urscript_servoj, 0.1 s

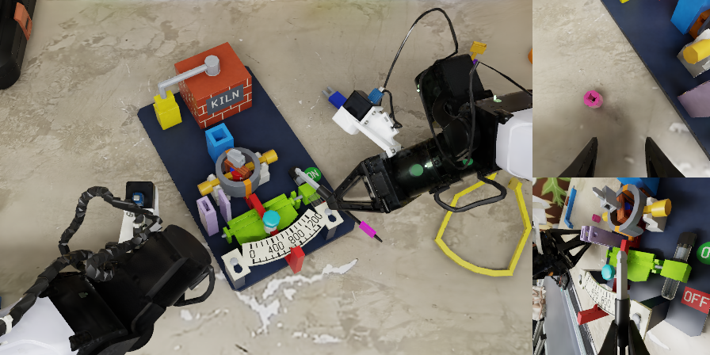R joints 13 100 64 -42 -51 -12, 291 -95 101, -7 78 -62, 49 -51 -71, 11. L joints -49 79 31 -12 -33 -39, 252 150 40, 67 4 -74, -1 -100 -7, 43. Camera 11 17 709, 46 -3 -89, -3 -100 2
servoj([0.2321, 1.7416, 1.1159, -0.7417, -0.8877, -0.2164]) # right
rq_move(224) # right
servoj([-0.8637, 1.3815, 0.5360, -0.2132, -0.5817, -0.6887]) # left
rq_move(139) # left

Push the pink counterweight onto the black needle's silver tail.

rq_move(255) # right
servoj([-0.9374, 1.3779, 0.4757, -0.1832, -0.8168, -0.9364]) # left
rq_move(136) # left
